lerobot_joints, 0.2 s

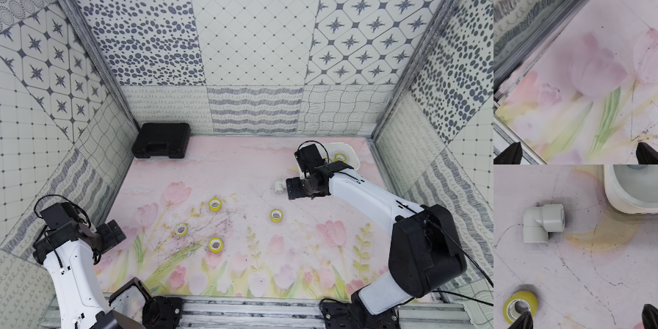R joints 22 92 67 -40 9 13, 358 -173 120, 44 4 -90, 14 -99 3, 80. L joints 43 49 41 -58 0 1, 146 443 132, 30 28 -91, 69 -73 0, 93. Camera -91 -11 805, 63 4 -77, 3 -100 -3
{"right_j1.pos": 22.2, "right_j2.pos": 91.5, "right_j3.pos": 67.1, "right_j4.pos": -40.2, "right_j5.pos": 8.6, "right_j6.pos": 13.2, "right_grip.pos": 86, "left_j1.pos": 43.1, "left_j2.pos": 48.6, "left_j3.pos": 41.4, "left_j4.pos": -57.8, "left_j5.pos": 0.0, "left_j6.pos": 0.5, "left_grip.pos": 100}

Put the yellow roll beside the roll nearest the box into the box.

{"right_j1.pos": 34.1, "right_j2.pos": 86.2, "right_j3.pos": 58.3, "right_j4.pos": -34.0, "right_j5.pos": 10.2, "right_j6.pos": 17.2, "right_grip.pos": 86, "left_j1.pos": 43.1, "left_j2.pos": 48.6, "left_j3.pos": 41.4, "left_j4.pos": -57.8, "left_j5.pos": 0.0, "left_j6.pos": 0.5, "left_grip.pos": 100}
